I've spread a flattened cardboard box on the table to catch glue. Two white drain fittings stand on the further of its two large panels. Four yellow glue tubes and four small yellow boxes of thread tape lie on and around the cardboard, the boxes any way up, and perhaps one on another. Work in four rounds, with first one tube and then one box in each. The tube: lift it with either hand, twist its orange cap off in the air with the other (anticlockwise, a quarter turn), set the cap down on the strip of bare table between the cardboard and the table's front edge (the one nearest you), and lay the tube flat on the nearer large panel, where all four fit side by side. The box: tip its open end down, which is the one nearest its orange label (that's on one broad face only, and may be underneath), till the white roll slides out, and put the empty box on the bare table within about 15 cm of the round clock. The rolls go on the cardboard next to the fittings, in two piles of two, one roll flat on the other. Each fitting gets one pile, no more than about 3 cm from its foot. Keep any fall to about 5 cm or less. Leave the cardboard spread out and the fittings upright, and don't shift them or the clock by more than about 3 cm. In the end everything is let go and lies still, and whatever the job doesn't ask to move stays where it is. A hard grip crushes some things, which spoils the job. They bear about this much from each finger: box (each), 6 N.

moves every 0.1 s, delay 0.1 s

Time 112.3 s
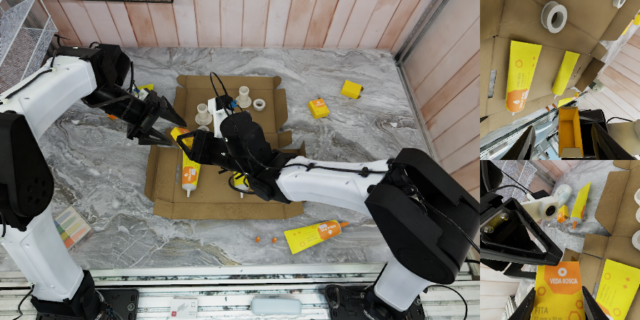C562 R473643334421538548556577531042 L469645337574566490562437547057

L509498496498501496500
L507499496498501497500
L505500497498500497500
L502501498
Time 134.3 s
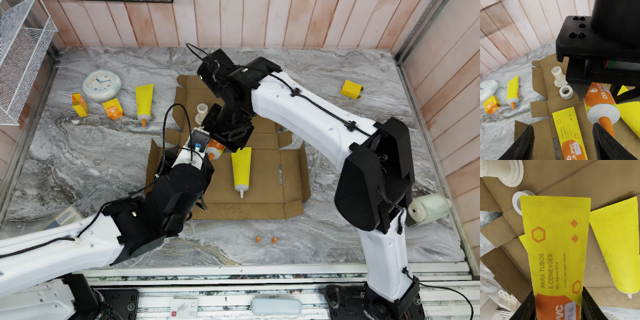C562 R490652335469595502587529460041 L478642326510539591593530477059

R507501504 L500495482
R507501506502501497490 L498499484
R510502505501501496490 L491502488498498502500
R511502504501501496490 L487503490499496503500
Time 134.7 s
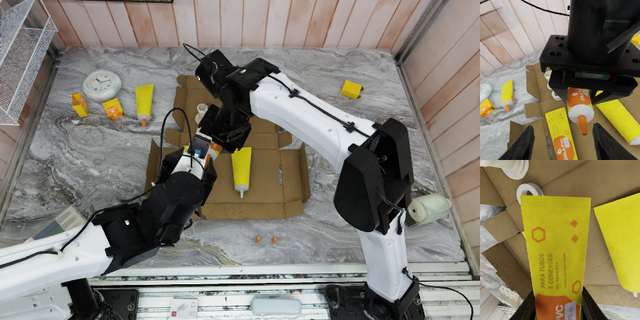C562 R489652335467594501587531461041 L481638321517539591592526472059

R511502504501501496490 L486502490499496503500
R510502503500501496490 L486501490500496503500
R508502501500501497490 L485501490500495503500
R505501501 L485502491500495504500
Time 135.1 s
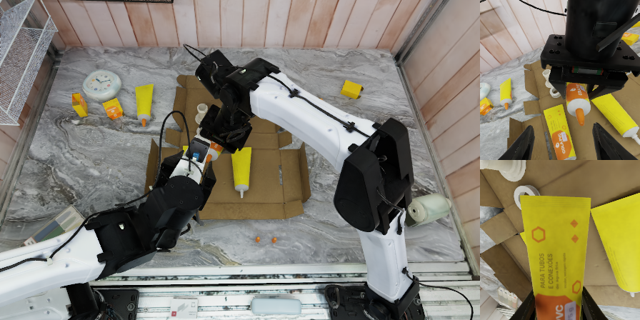C562 R490652335469595501587529460041 L481637319519539590592525470059

R503500501 L488507494500495504500
L492511497500496504500
L500513498500499503500
L507516497499502502500
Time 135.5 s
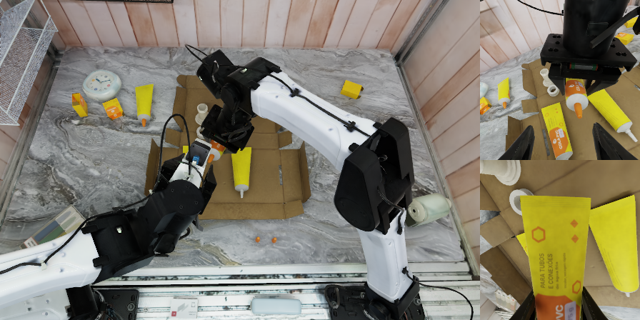C562 R491653335471596502587528460041 L482638317521541589591524468059

L511516499499504500500
L513515501500505499500
L511511507501503498500
L508508511502502499500
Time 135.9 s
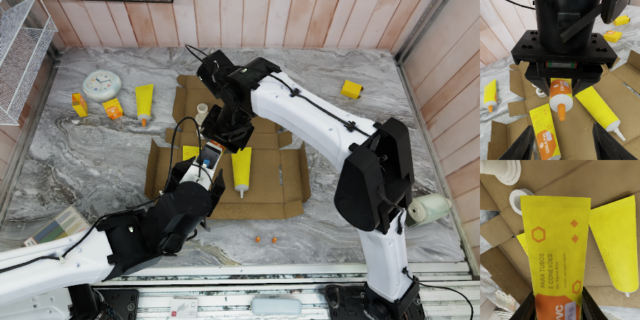C562 R491653335471596502587528460041 L488641317527542587590522462059

L504504513
L501499516503498499500
R499499500500500500504 L498497516504497499500
R499499500500500500490 L498495515504497499500
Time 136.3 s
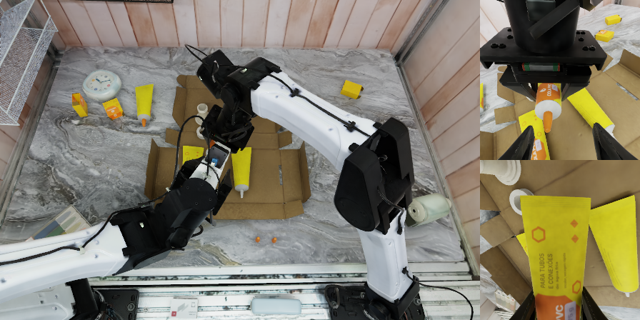C562 R491653335471596502587528460040 L491644319531542585588521458059

R499499500500500500493 L497495514504497499500
R500499500500500500493 L497496514503496500500
R500499500500500500493 L496497514503496500500
L496498513503496500500
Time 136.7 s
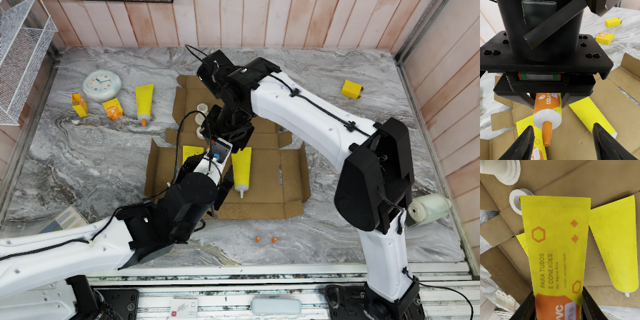C562 R491653335471596502587528460041 L493644322532542585588520458059

L495498513503496501500
L495498512503496501500
L493499509503496501500
L491500507502496502500
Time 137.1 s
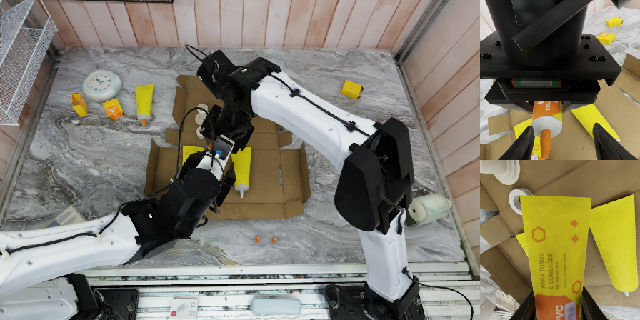C562 R491653335471596502587527460041 L493645324532541585588520458059

L489503504502496502500
L487506503501495503500
L487507503501495503500
L487507503501495504500
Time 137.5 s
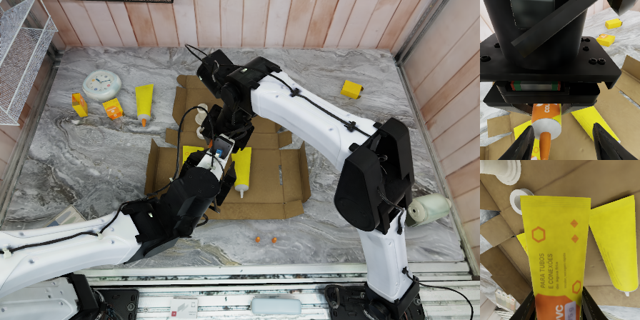C562 R491652335471596502587528460041 L494645324532541585588520457059

L486507503501495504500
L486507503501495504500
L486507503501495503500
L486507503501495503500
L487506502501495503500
L491505501501496503500
L495502501
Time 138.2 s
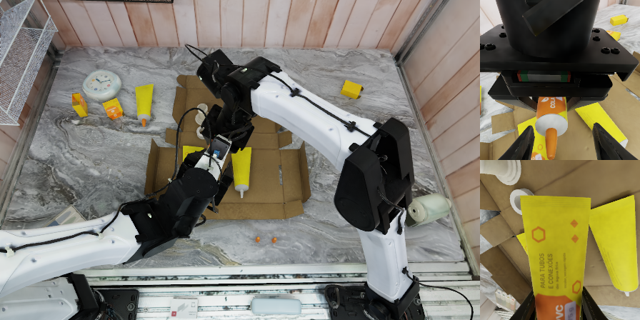C562 R491652335471596502587528460041 L491646324529541586589522460059

L497501501
hold
hold
hold
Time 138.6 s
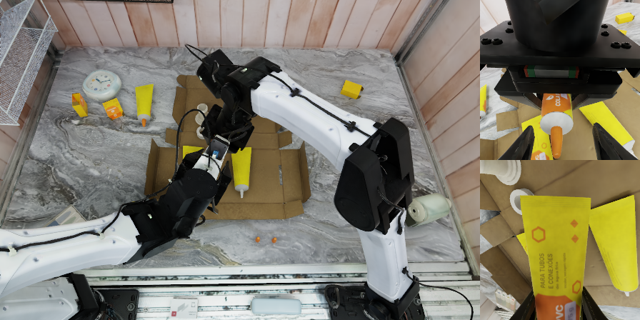C562 R491652335471596502587528460041 L490647325527541587589523462059

hold
L498498498
L495495497
L493496496500499500475
L492496496500499500475
L496498498500499501486
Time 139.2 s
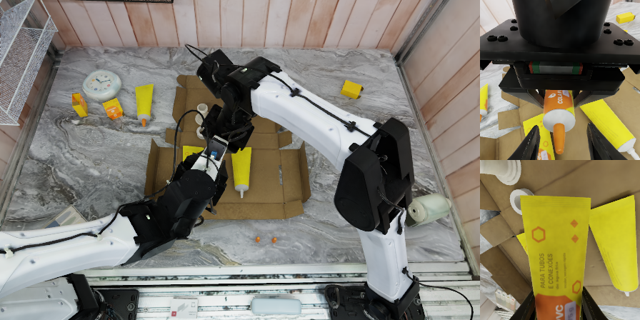C562 R491652335471596502587528460041 L489646324526540588590523462035

L500500500
hold
hold
hold
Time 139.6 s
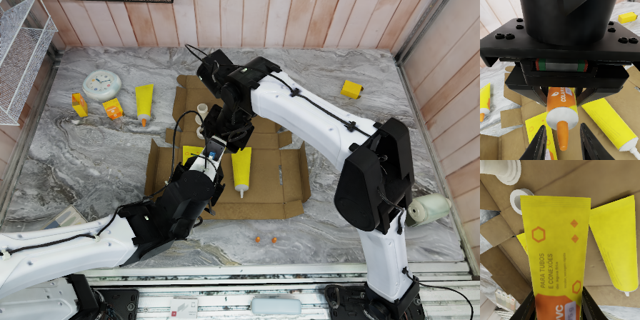C562 R491652335471596502587528460041 L488646324526540588590524463034

hold
hold
L502499500
L502498500
L502497501
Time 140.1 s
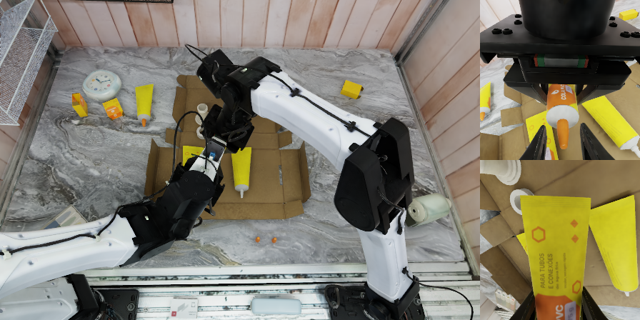C562 R491652335471596502587528460041 L488647324525541588590524463034

L502496501
L502497500
L501498500
hold
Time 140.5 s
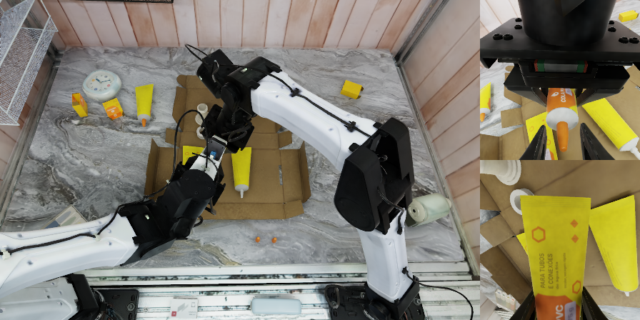C562 R491652335471596502587528460041 L488646324525541588590524463034

hold
L501499500500501499466
L501499500500501499466
L501499499500501499486
L501499499500501499490
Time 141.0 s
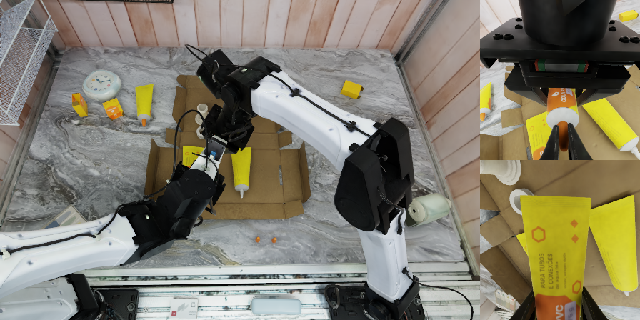C562 R491652335471596502588527460041 L488646324525541588590524463010

L501499500500501499490
L501499499500501499490
L501499499495492480490
L501499499490484461490
L501499500487477446490
L500499500485473438490
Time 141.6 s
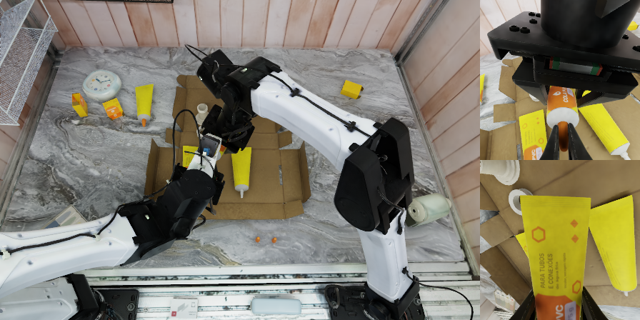C562 R491653335471596501588527460041 L489647324525541588595506469010

L500499500484471433490
L500499500483470431490
L500499500483470431490
L500499500483470431490
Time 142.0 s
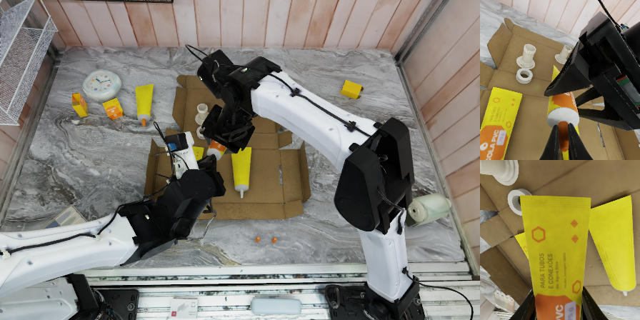C562 R492653335471596501588527460041 L489647324526541588585447500010

L500499500483470431490
L500499500484470430490
L500499500488478449490
L500499500493486468490
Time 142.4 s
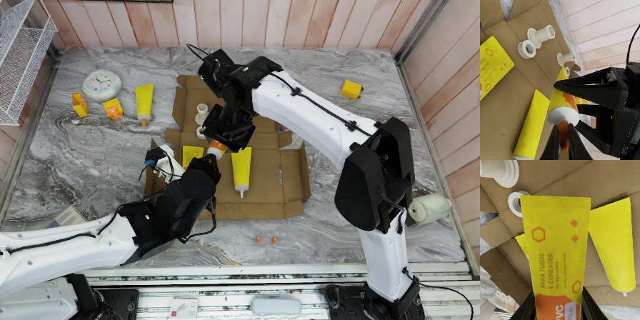C562 R492653335471596502587527460041 L490647324526541588534411531010

L500499500497493483490
L500499500499496491490
L500499500500498495490
L500499500500499496490
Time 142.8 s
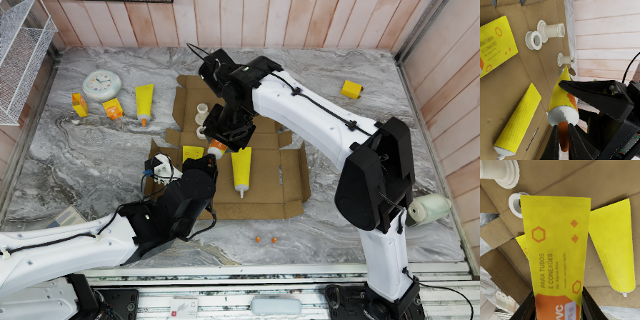C562 R492653336471596502587527460041 L490646324525541588513409538010

hold
hold
hold
hold
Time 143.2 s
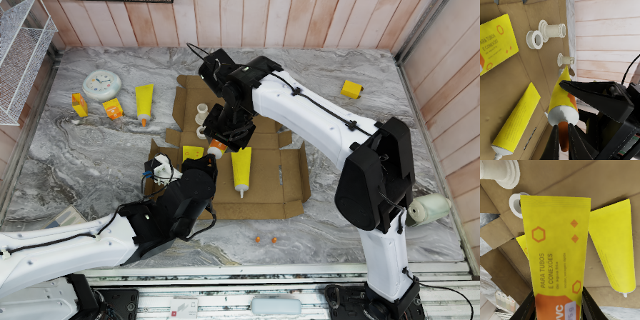C562 R492653336471596502587527460041 L490646324525540588511408539010

L500499497
L499498495
L497495489
L495493484
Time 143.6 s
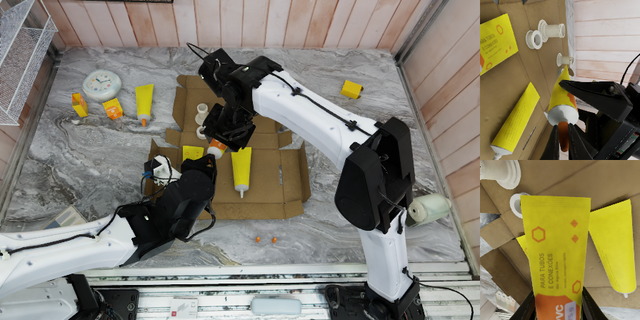C562 R492652336471596503587528460041 L490646324526539588510408538010

R500501498 L494493478498500502490
R501501498 L493494476496501503490
R504497497501498499490 L494495477492503503490
R508494496502497499490 L490501479487504506490
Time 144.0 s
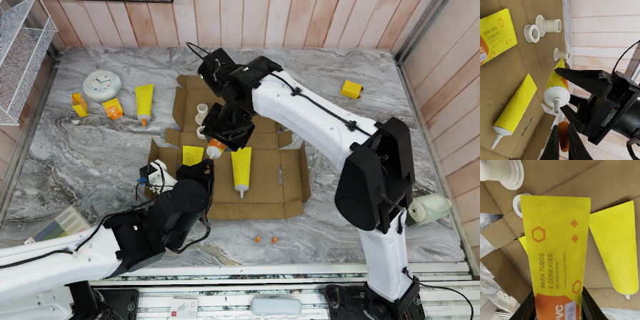C562 R491652336470595503587529460041 L489640317530538587507408538010

R518497494504495495490 L488513478480506511490
R527501491506492492490 L488519475476508513490
R538504488508489488490 L485526472473510515490
R543507488511487486490 L480531470471510517490
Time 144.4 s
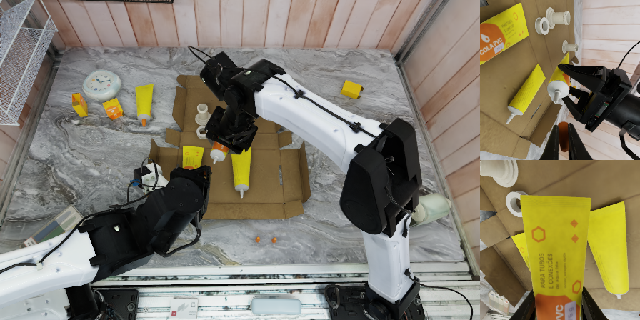C562 R495653334474596504590526465041 L489640312534550580513414549010

R546508490512486485490 L478533469470510518490
R547509491514485485490 L478532467470511518490
R546509493514485486504 L478530466471512519490
R546510494515485486500 L477530464471512520490
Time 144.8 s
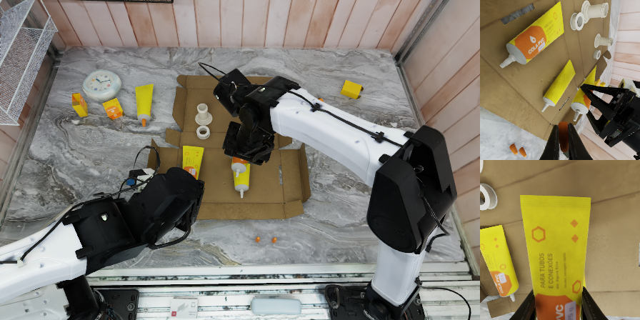C562 R509657328487599511597515481040 L484647305534573560529432567010

R540510497514486487490 L477529463471513521490
R536511499513488488490 L475529463471513521490
R529512501511491490490 L473528462471512522490
R524514501509493492490 L473526462471512522490
